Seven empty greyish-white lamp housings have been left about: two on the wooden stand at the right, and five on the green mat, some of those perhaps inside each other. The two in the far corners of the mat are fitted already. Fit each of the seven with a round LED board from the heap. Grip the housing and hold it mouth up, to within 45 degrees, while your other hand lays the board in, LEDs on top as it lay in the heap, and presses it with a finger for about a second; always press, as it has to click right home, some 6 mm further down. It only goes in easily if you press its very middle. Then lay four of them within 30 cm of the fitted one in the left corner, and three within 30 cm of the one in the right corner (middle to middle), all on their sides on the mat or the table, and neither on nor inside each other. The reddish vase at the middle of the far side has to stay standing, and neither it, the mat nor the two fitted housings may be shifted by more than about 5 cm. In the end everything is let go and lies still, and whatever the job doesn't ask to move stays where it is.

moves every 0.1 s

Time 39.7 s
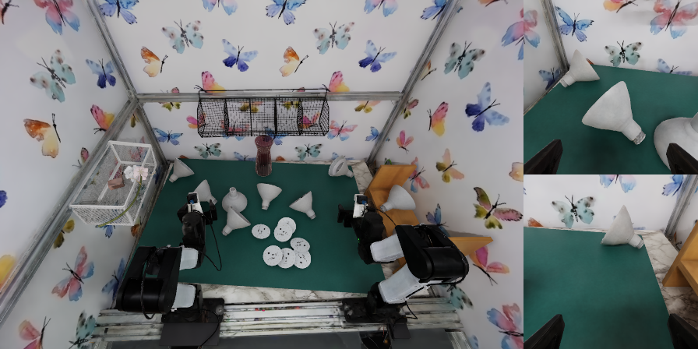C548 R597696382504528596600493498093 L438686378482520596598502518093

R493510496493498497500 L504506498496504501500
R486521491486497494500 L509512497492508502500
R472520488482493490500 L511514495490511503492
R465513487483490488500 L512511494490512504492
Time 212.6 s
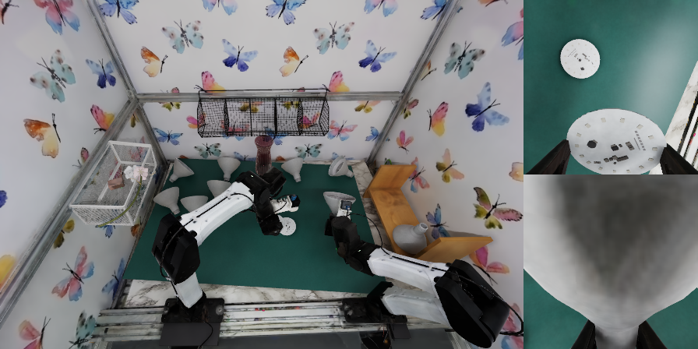C548 R574689366511540591599502488034 L512675347531595502524494403078

R465485489514486500490 L492465489502510495500
R464487487513485500490 L491466487502511496490
R467489487512486500490 L492468487501510496490
R466490486512485500490 L491467487501510495504
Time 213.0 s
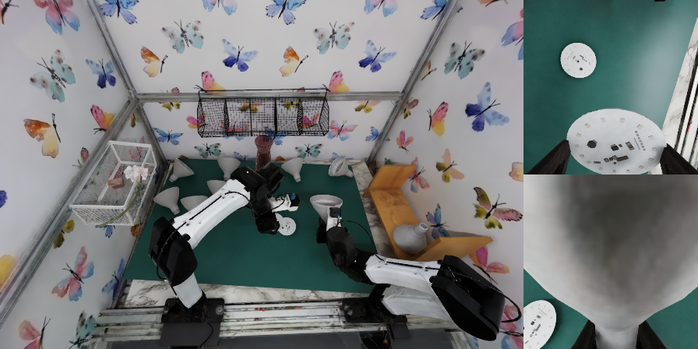C548 R562689361496533594600499505033 L511669345533595501515496401078

R465489484512484500490 L491468487501510495500
R467488484511485500490 L491470487501510495490
R466485482511485501490 L492470486502510495490
R464485481512484501490 L492471485502511495504
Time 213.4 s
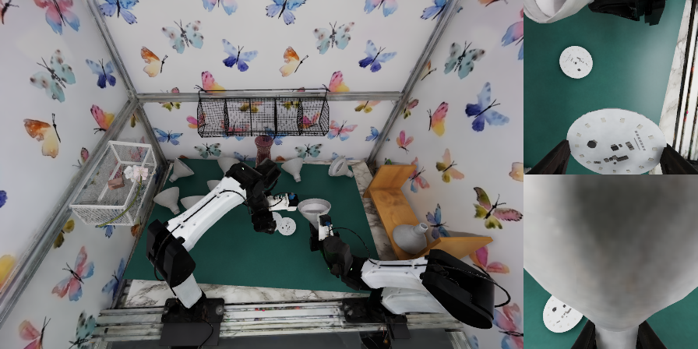C548 R551689356480528594597494522033 L509665343534594499507497400078

R467487481511485502490 L493472486502510495500
R467487480511484501490 L493473487502510495490
R465484478511483502490 L494474487501510495490
R466482479511483503490 L495477488501509495504
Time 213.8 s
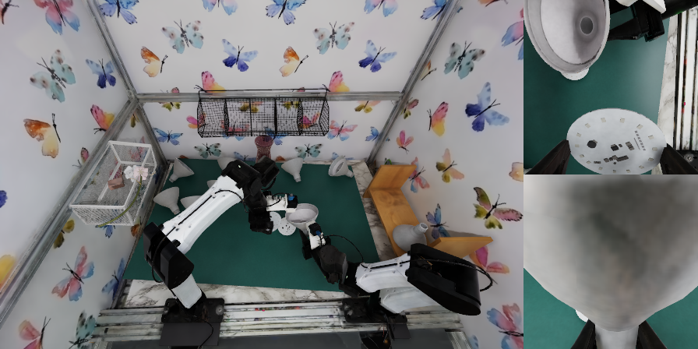C548 R540690350466523591592488537033 L508661341535594498499499400078

R464484476510482503490 L496479488501510495500
R464483475510482503490 L497481488501510495490
R466484476509483503490 L498482488501509495490
R468482477509484504490 L499484489501509495504
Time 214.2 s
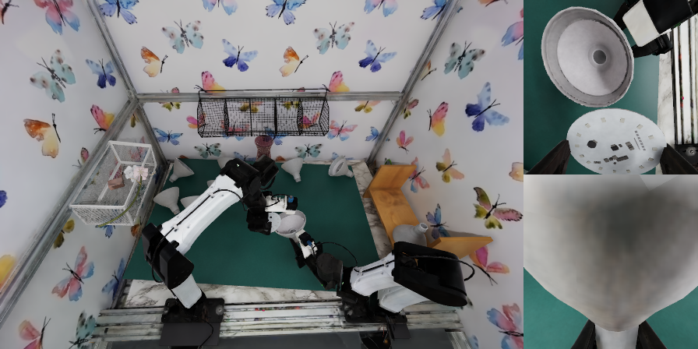C548 R531690343452519585584483551033 L508659339535594496491499400078

R470481480509485505490 L500486489501509495500
R470480481509486505490 L501486490501508495490
R475479485507489506490 L501487490500507496490
R478478487506491507490 L502488491500505496504
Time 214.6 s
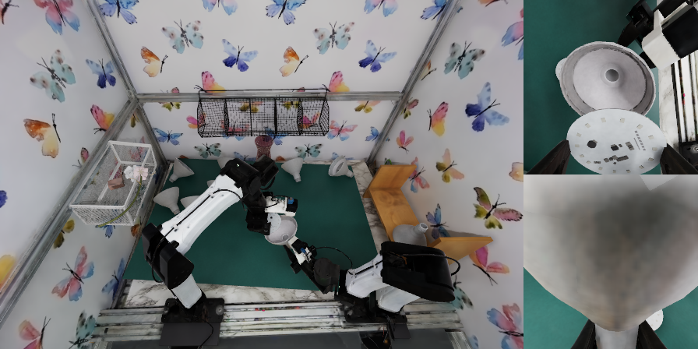C548 R524689338443517580577479560033 L508659339535593496486501401078

R481479488505492507490 L503489492500505496500
R483483489505492506490 L504490492500505495490
R484485489504493506490 L504491493500504495490
R488485491504494506490 L503491492499504496504
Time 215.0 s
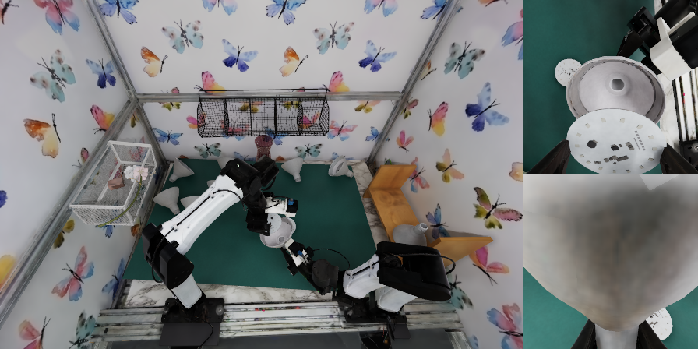C548 R520689336439515578574477563033 L508659338535593495484501401078

R490484493503495507490 L503494492499503496500
R493483495503496507490 L504497491499503497490
R494484495503497507490 L503500490498503497490
R494485496502497506490 L503500490498503497504
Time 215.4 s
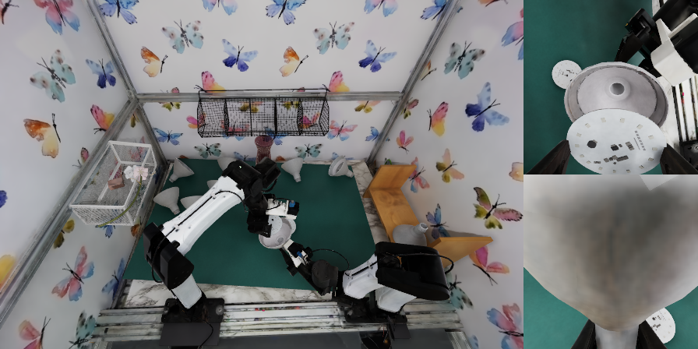C548 R519688336438514577574477564033 L509661337535594494483500402078

R495485496502497506490 L502497492499502497500
R495487496502497506490 L502493493499502496490
R497488497502498505490 L502491494499502496490
R498491498501499504490 L501492494499501496504
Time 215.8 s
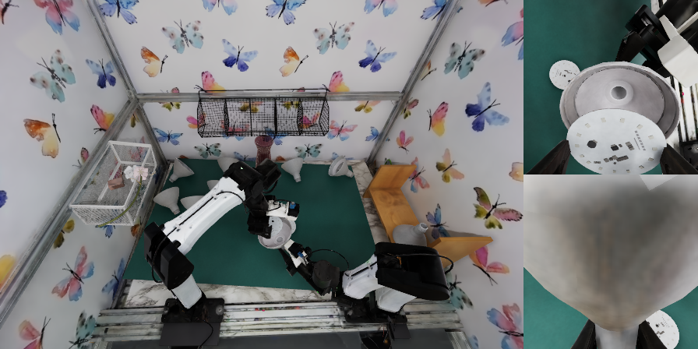C548 R518686335436510576573479565033 L509662337534594493482500402078

R500495499 L501492494499501496500
R500498500 L501491494499501496490
L500492494499501496490
L500493495500501497504
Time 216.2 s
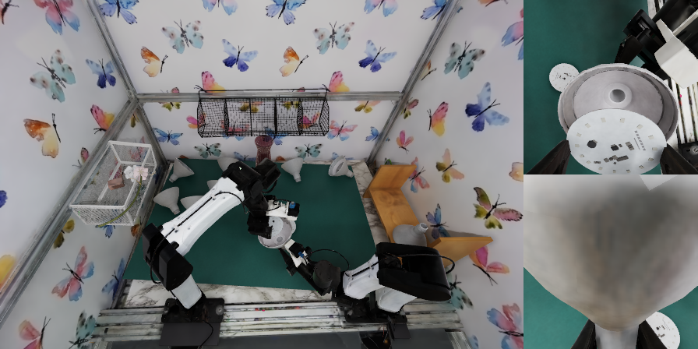C548 R518685335435509576573480565033 L509660336537593493482500402078

L499496497
L499499498500501500490
hold
L499502500499500501504
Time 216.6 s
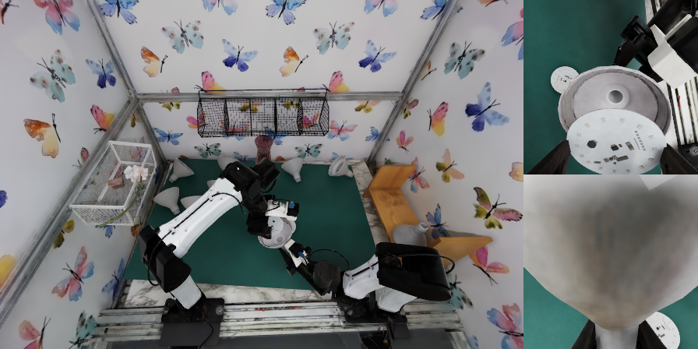C548 R518685335435509576573480565033 L509659335538592493481501402078

L499502500
L500502500499500501490
hold
L500502501500500501504
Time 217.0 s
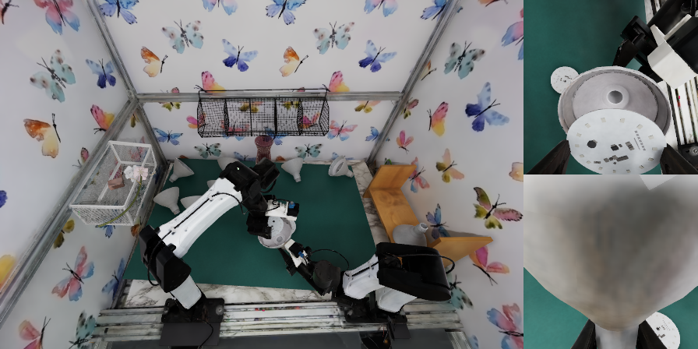C548 R518684335435509576573480565033 L509659335538592493481500402078

hold
L500501501500500501490
hold
L500501501500500501504
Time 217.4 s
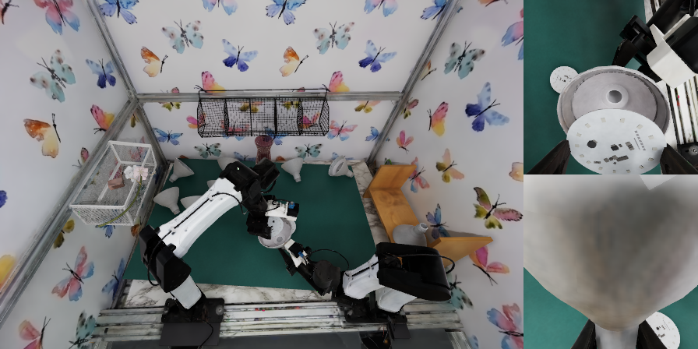C548 R518685335436509576573480565033 L509659335538592493481500402078

L501501502
L501501502500500500490
L501500502
L500499501501500500504
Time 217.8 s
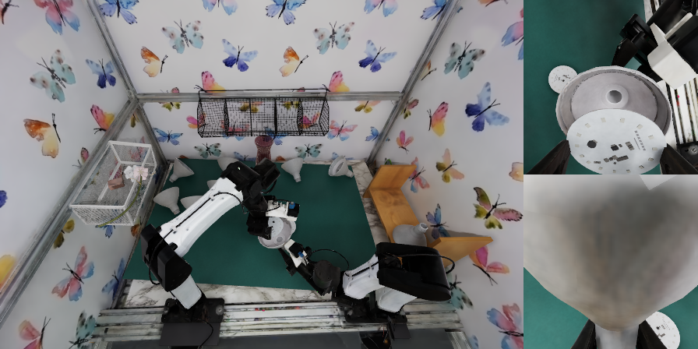C548 R518685335436509576573480565033 L509660335538592492481499402078

hold
L500499501501500500490
L503505502
L506511501501500502504
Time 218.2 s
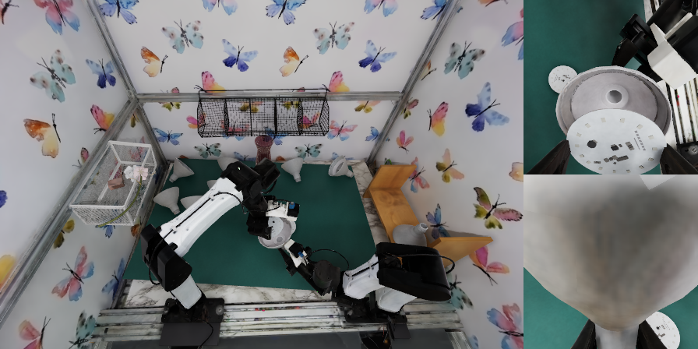C548 R518685335436509576573480565033 L509660335538592492481500402078

L508519500
L510526500501500504490
L509527500500499503490
L508523502501498502504
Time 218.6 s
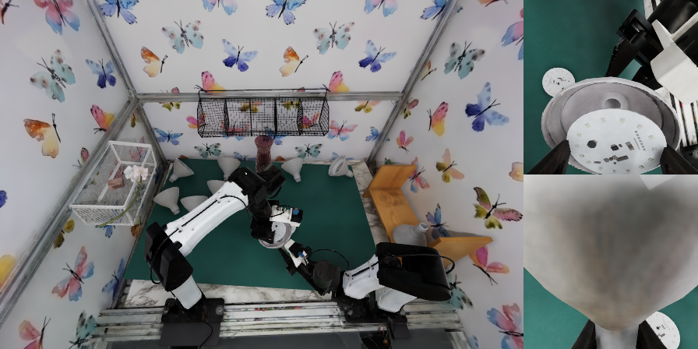C548 R518685335436509576573480565033 L512665334535593491478499402078

L506516503
L505512503501497500490
L504508502
L502507501500498500504
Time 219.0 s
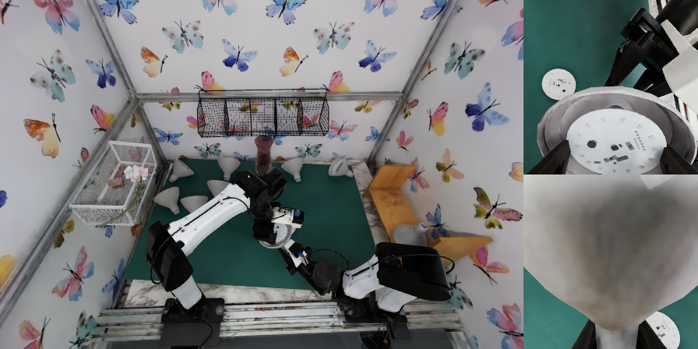C548 R518685335436509576573480565033 L513668335535593493479500402078

L501506500
L500506500500499501490
L500506499500499501514
L499506499500499501509
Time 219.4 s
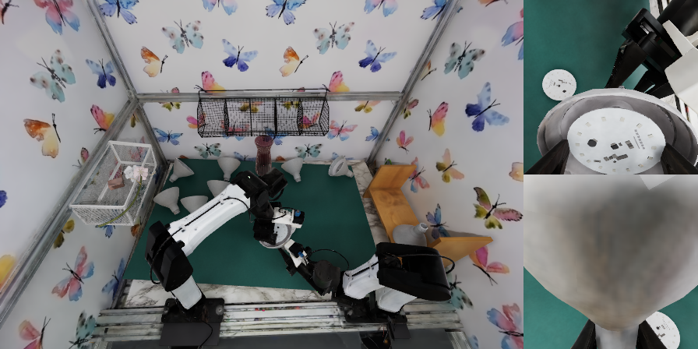C548 R518685335436509576573480565033 L513668335535593493480500402085

L499505499500499501506
L499502500
hold
hold
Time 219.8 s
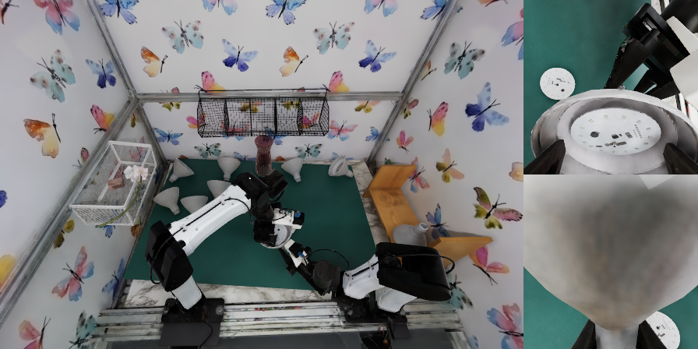C548 R518685335436510576573480565033 L513669335534594493481500402087

hold
L498495500
L497491500
L495487501496501498500
L494482501493502497500
L496484501493503497460
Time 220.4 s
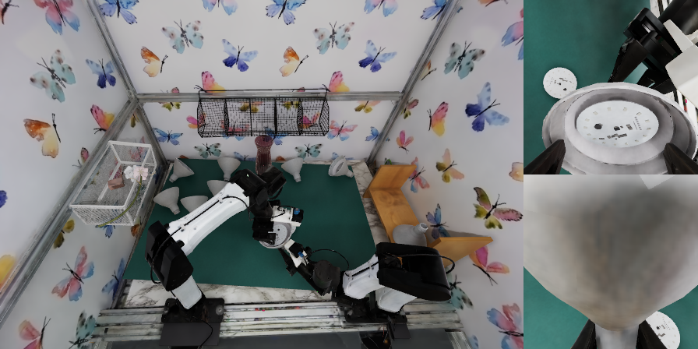C548 R518685335436510576573480565033 L512666336536593492481499402079

L498492498494503498460
L499499495495503499460
L500499495496502499460
L500499497496502499461
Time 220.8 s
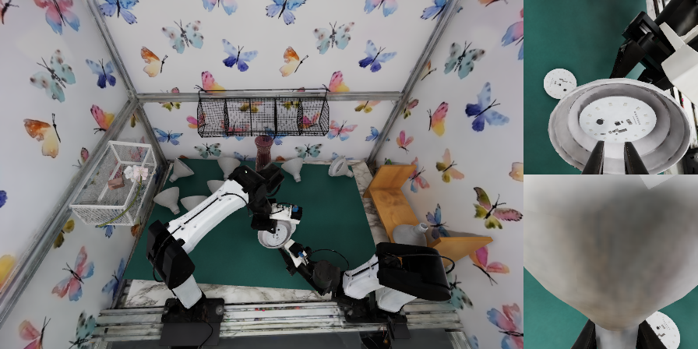C548 R518685335436510576573480565033 L512665336537593490480498402010

L500499497496502499481
L500499498497501499500
hold
L501498500
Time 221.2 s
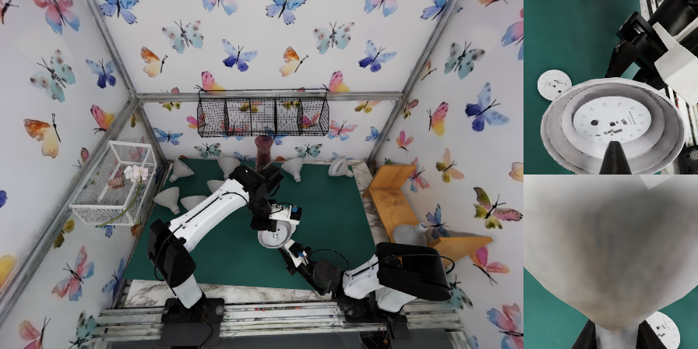C548 R518685335436510576573480565033 L512665335537592487478495403000

L502501500
L503505500
L503508500
L504511499
L504513499
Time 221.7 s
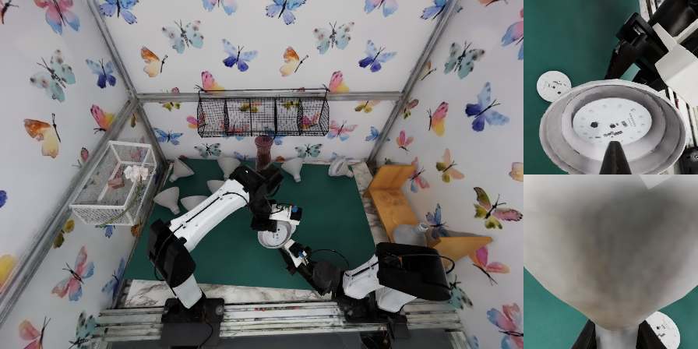C548 R518685335436510576573480565033 L512666335537592486478494403000

L505513499
L504510499
L504508499
L503506498
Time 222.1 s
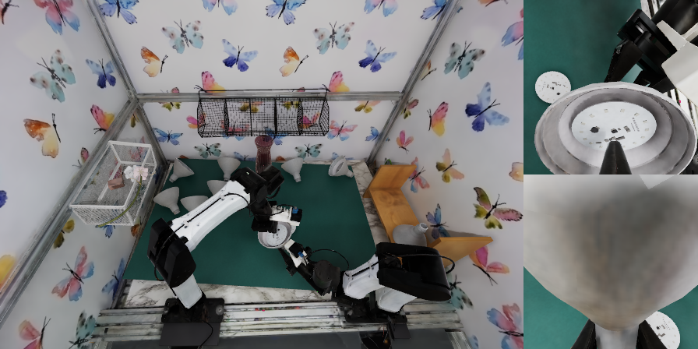C548 R518685335436510576573480565033 L513668335537592486478494403000

L502505498
L502505498
L501506498
L501504498
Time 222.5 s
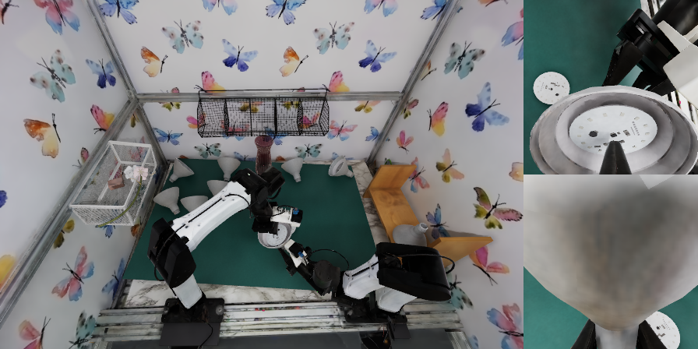C548 R518685335436510576573480565033 L513669335537592486478494403000

hold
hold
L500498501
L499498501
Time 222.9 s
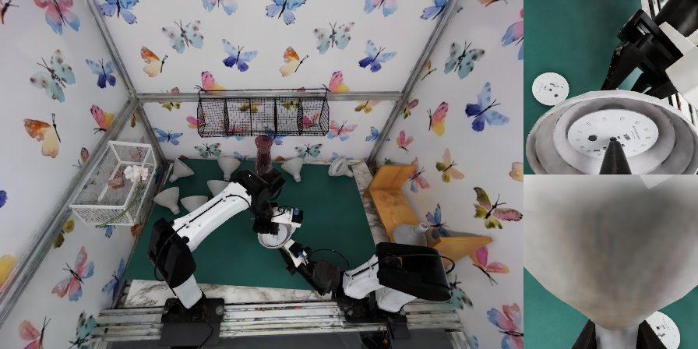C548 R518685335436510576573480565033 L514670335537592486479494402000

L499499500
L498499500
L499499500
L498499500
L499498500
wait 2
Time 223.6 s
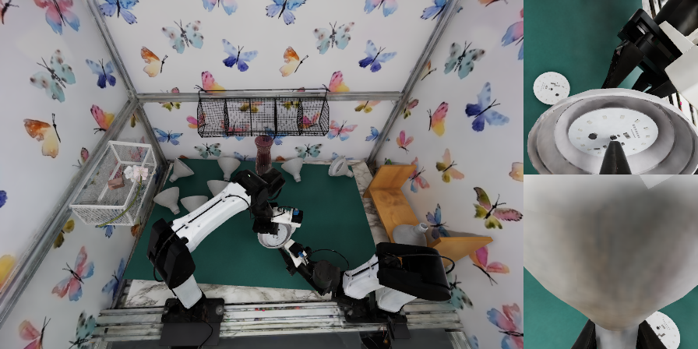C548 R518685335436510576573480565033 L513670335537592487479494402000

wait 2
L500501500
L501503500
L501504500
L502505500
L503505501
L503505501
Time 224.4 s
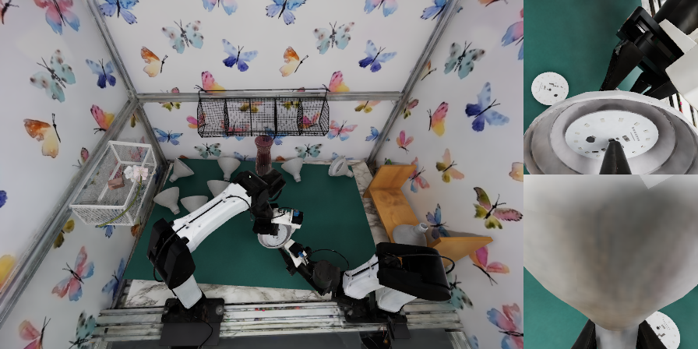C548 R518685335436510576573480565033 L514671334537592486478494403000

L503505501
L502506501
R499496500501500501490 L502506501
R498492500501499503490 L502507500499500501500
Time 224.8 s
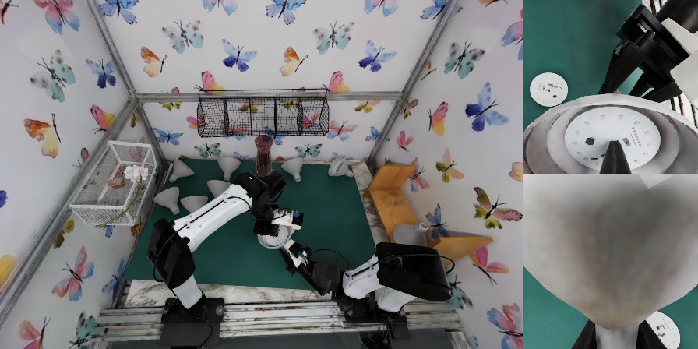C548 R518685335436510576573480565033 L514672334537592486478494403000

R496484500502499506490 L501508500
R495476500503499509490 L501510499498500502500
R495476500503499509490 L501510499498500503500
R495473500504499511490 L501510499498500503500
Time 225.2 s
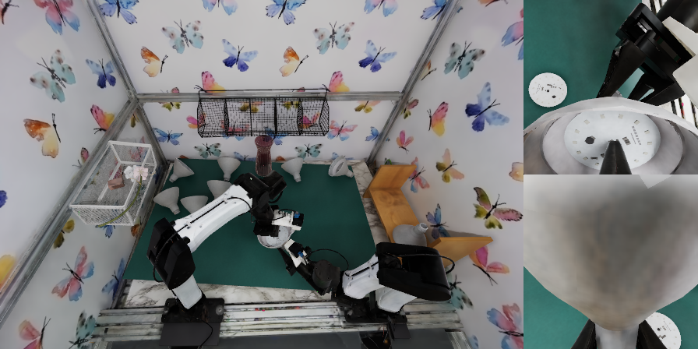C548 R518684335435509576573480565033 L514672334536592487478494403000

R494468500504499513490 L501511499497500503500
R494465499505499514490 L501512498497500503500
R493462500505499515490 L500513498497500504500
R493461500505499516490 L500514498497500504500
R493458499505498517490 L500515498496500504500
R493455499506498518490 L500516497496501504500
R492452499506498520490 L500517497496501505500
R492450499506498520490 L500517497496501505500
R492451499506498520490 L500517497496501505500
R492451499506498520490 L500517497496501505500
R492451499506498520490 L500517497496501505500
R492451499506498520490 L500517497496501505500
R492451499506498520490 L500517497496501505500
R492451499506498520490 L500517497496501505500
R493452499506498519490 L500517497496501505500
R494453499506498519490 L501518497495501504500
R495455499506498519490 L502519496494501504500
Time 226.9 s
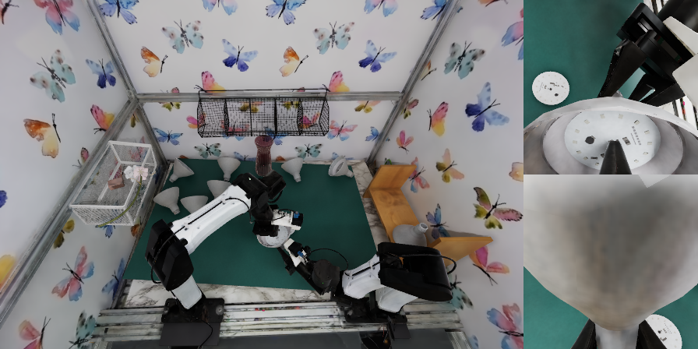C548 R517683335435508576573481565033 L513671334537592488479496402000

R495457499506498518490 L502521496494501505500
R495458499506498518490 L502522496494501505500
R495458499506498518490 L502522497494501505500
R496458499506498518490 L502522497493501505500
R496459498506498518490 L503522497493501505500
R496459498506498518490 L503523496493501505500
R498472499504499512490 L503513499495500502500
R501485499502500507490 L504505502497500500500
R504498499501500502490 L504505501
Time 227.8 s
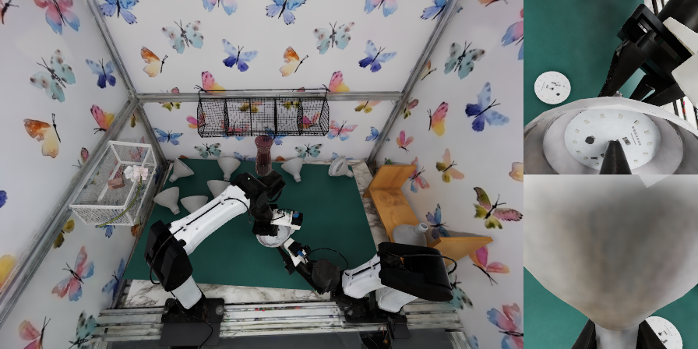C548 R517682335435507576574481565033 L513670334537592489479497402000

R506512500499501496490 L504507501
R506513499499501495490 L501505499496500501500
R506513499499501496490 L497501498495501503500
R506513499499501496490 L493493498495501503500
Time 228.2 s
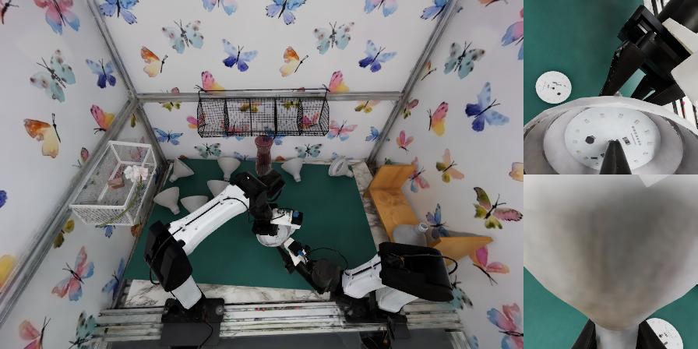C548 R516681335435506576574482565033 L513669334537592489479497402000

R506515499499500495490 L491486499495500503500
R509525500497500492490 L492481504496497502514
R513536501494500488490 L492477509496494501506
R524553510490502483490 L493482514497490501515
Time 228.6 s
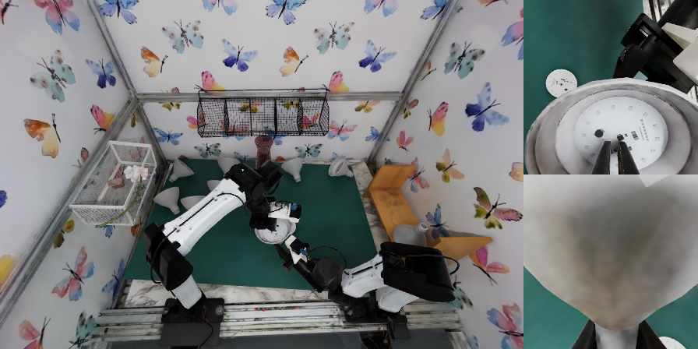C548 R514674335432497573573489567033 L511660336538592491481499402009

R533570519486505477490 L495488514497487501509
R532574517487506475490 L497498509497490502509
R527575506487504474490 L498502507497493502500
R522572497488502475490 L499503506498495502500
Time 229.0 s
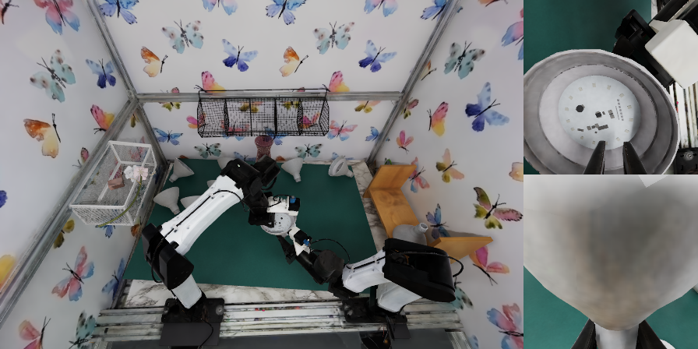C548 R517674341435498576575491565033 L510658337539592493489498401018

R521572495488502475490 L499503506498497501500
R522571496489502475490 L499503506498497501500
R523571496489503475490 L500503505
R527573504487504474490 L500499508499494501500
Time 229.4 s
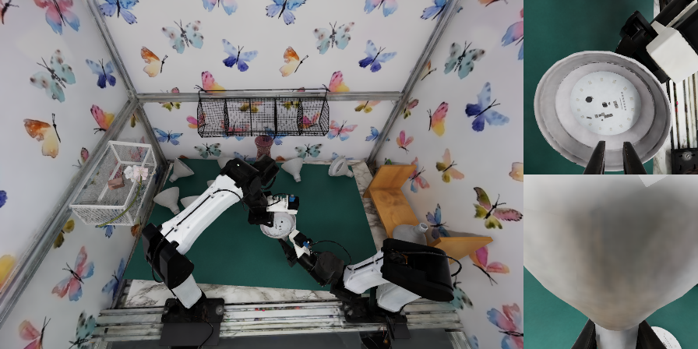C548 R519681340434506575574488566033 L510658338539592494491497400018

R531566516486506477490 L502499511500491500518
R533553527486508482490 L502499514501487500518
R533546531486509485490 L503501516502485500510
R523540518487505487490 L504501514502489499500
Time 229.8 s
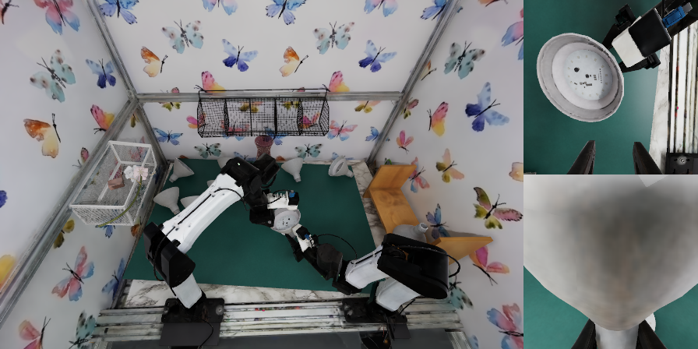C548 R529691350444520580579485559033 L510658340538593497502496400035

R520535518487504489490 L506504515502488499518
R520531523487505490490 L507508515502487500518
R524528531486507491490 L508512517502486500510
R519526522488505492490 L507512513501489500500
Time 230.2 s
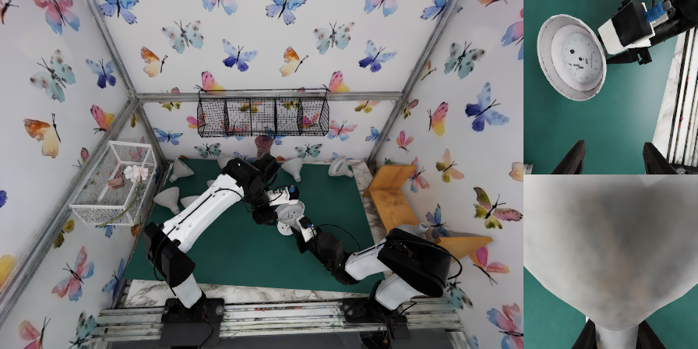C548 R535695359451528583583487554033 L511659344538592503515497401052

R519526520487504492490 L508515514501489500518
R521527522486504492490 L510517515501488500518
R525526530485506492490 L512521516501486501510
R520524521487505493490 L511517512501489501500
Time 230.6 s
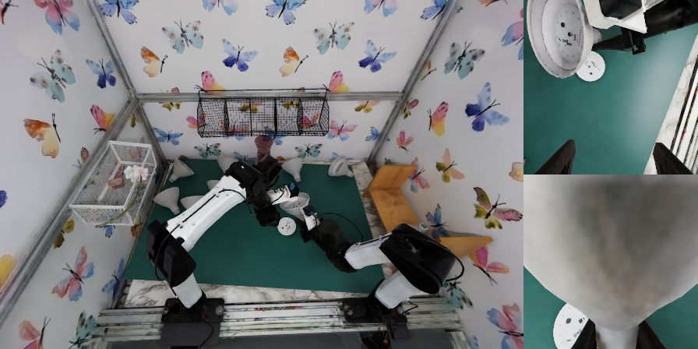C548 R541696370458534584587489548033 L512663348536593507527497404070

R518526518485504493490 L512518513501489500518
R520528519483504493490 L512519514501488500518
R525526527482506493490 L513523515501486501510
R521525519485505494490 L512519512501490501500
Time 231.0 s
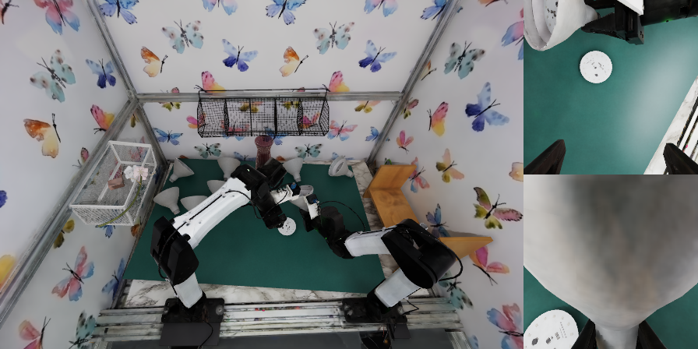C548 R547696380464540584590492543033 L514668351534593511538497408087

R520527516484504494490 L512520512501489500506
R522529516483504494490 L513521513502488500506
R525526524482506494490 L514526514502486500500
R522522517485505495490 L512522512502490500500
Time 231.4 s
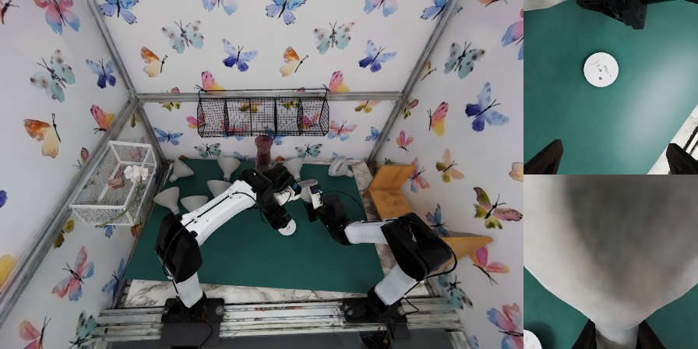C548 R552697390470547583593494537033 L517673353532594515549497413092

R521522515484505495490 L512522513502489500500
R523526515482505495490 L513522514502487500500
R526526523480506496490 L515527515502485500500
R523524515483505496490 L512523511502489500500
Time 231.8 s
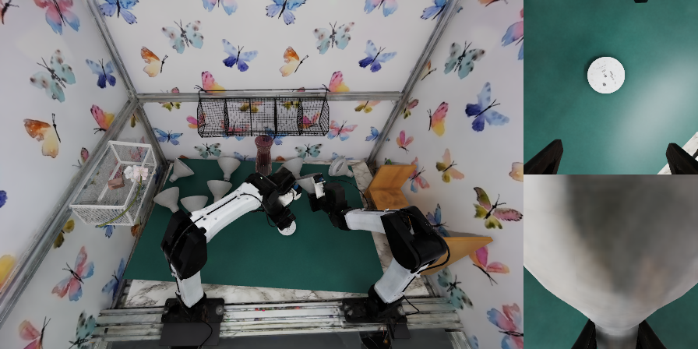C548 R559697400476553581595496531033 L520679356529594518559497419092

R522525512483505496490 L511525511502488500500
R522527512481505496490 L512524513503487500500
R525527521480506497490 L514529514502485500500
R522524513483505497490 L511525511502489501500
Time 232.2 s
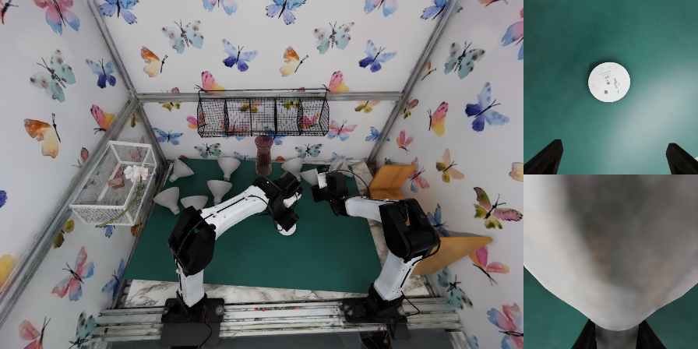C548 R564697410481560578597497526033 L523686359526594521568498427092

R523526511483505497490 L510527510502488501500
R521530511481505498490 L511527511503486500500
R521531516480505498490 L512529511503485500500
R522532519481506498490 L511534510502485501500
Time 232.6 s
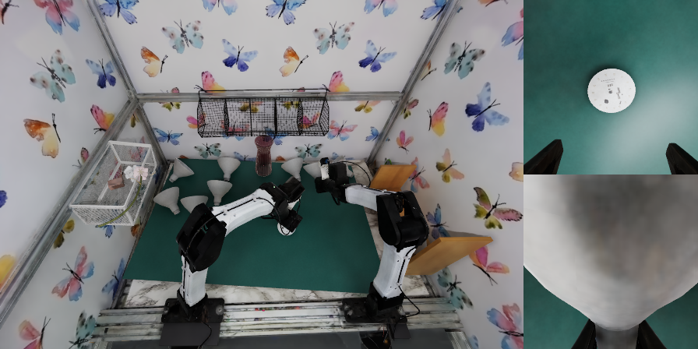C548 R570699419485565574598499520033 L525693361522594525577498436092

R520533515482506498490 L509532510502486501500
R515535511483505499490 L508529509503488501500
R510533501484503499490 L506521507503491501500
R508534495486503498490 L505519505503494501500
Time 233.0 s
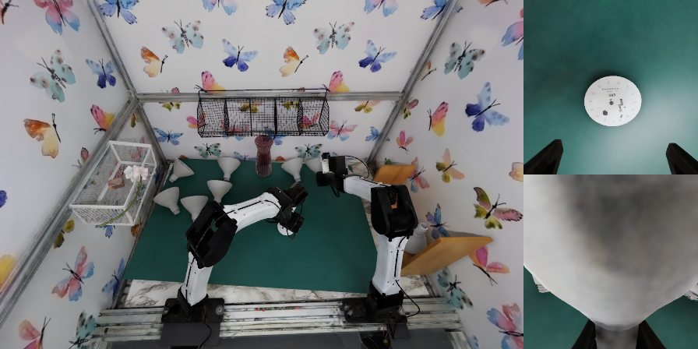C548 R573702427488570571599501515033 L527700363519595527583499445092

R507534492487502498490 L504517504502496501500
R506534494488502498490 L503518503502497501500
R506532494489502498490 L502518502502497502500
R507528493490501498490 L501516501502498502500
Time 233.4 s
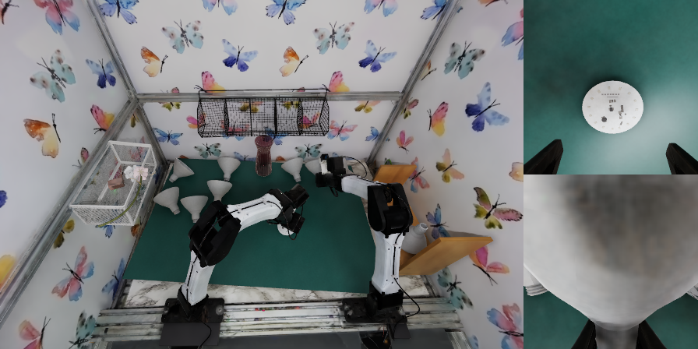C548 R573707429489572568599501515033 L528703364518594528585499448092

R507526490490501498490 L501514501
R507525489491501498490 L500513501
R506527489491501498490 L500513501
R506528488491501498490 L500514501
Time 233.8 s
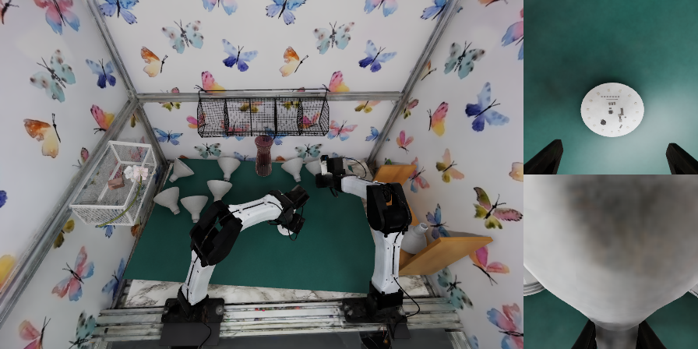C548 R574709429489573567599501514033 L528704364518594528586499449092

R506527488491501498490 L499513500
R506524488491501498490 L499512500
R506522489492501498490 L499510500
R506522489492501498490 L499509500
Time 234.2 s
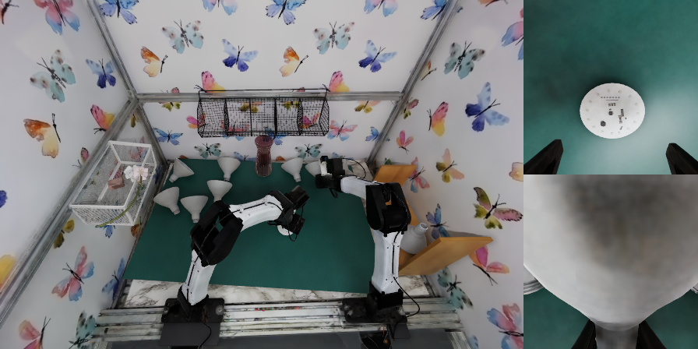C548 R574710429489574567599501514033 L528704364518594528586499449092

R506522489492501498490 L499509500
R506522489492501498490 L499509500
R505520489492501498490 L499508500
R504515490493500499490 L500505500
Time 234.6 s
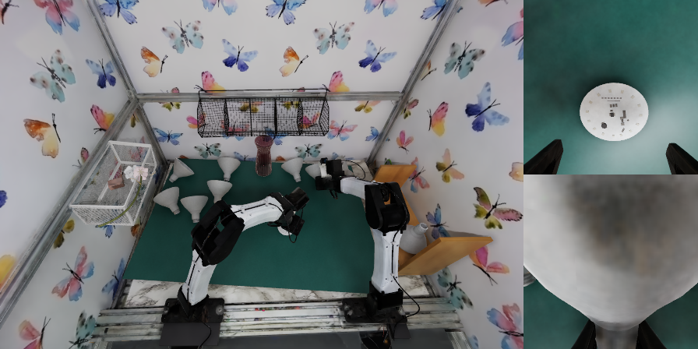C548 R575714427490576564599501514033 L528707364516594529586501449092

R502508493495500499490 L501502500
R501503496
R500501498
hold
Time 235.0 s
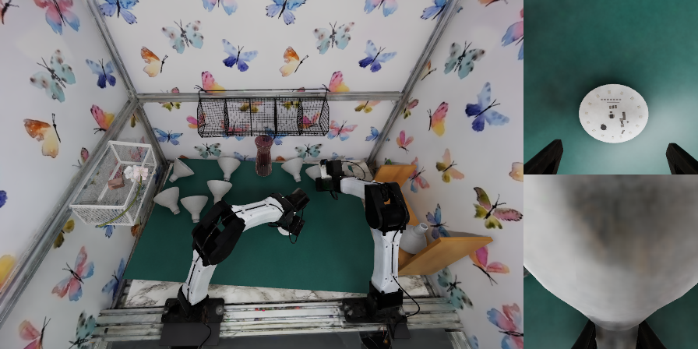C548 R575715426490578562599501513033 L528707364516594530586502449092

hold
R500501498
hold
hold
hold
